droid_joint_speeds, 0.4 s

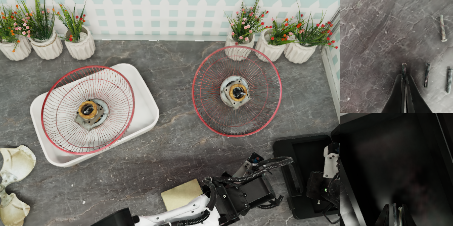R joints -29 81 34 -19 -6 -14, 258 -425 28, 41 -11 -91, -23 -97 1, 18. L joints -69 137 103 -25 -15 -23, 255 -209 17, 43 -34 -83, -64 -77 -1, 3. Camera 72 1 867, 43 -3 -90, -2 -100 2

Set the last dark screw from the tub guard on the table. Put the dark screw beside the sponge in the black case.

[0.00, 0.00, 0.00, 0.00, 0.00, 0.00, 0.81, 0.00, 0.00, 0.00, 0.00, 0.00, 0.00, 1.00]
